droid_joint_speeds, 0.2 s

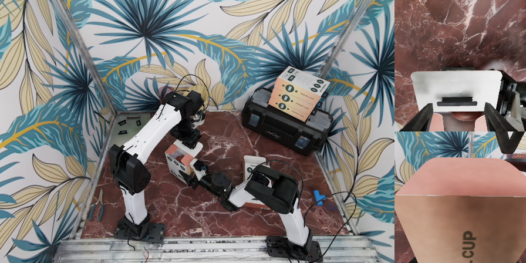R joints 61 123 45 79 2 -2, 253 148 113, 52 86 -3, 86 -52 0, 56. L joints -28 104 111 -90 1 4, 312 144 221, 8 -5 -100, -53 -85 1, 62. Camera -135 55 883, 61 6 -79, 10 -100 0

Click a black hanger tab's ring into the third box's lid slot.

[0.00, 0.00, 0.00, 0.00, 0.00, 0.00, 0.39, 0.01, -0.03, -0.05, 0.04, 0.03, 0.01, 0.34]
